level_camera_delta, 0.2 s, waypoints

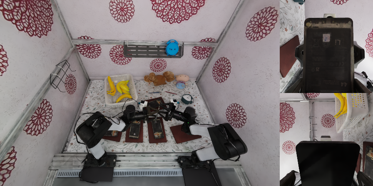R 158 683 421, -92 2 39, 1 100 -2, 91. L 121 682 383, 99 2 15, 2 -100 2, 73. Camera 876, 2 77 64, 100 -2 0

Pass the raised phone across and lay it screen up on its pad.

R494503494499498499501 L500500500500500500459
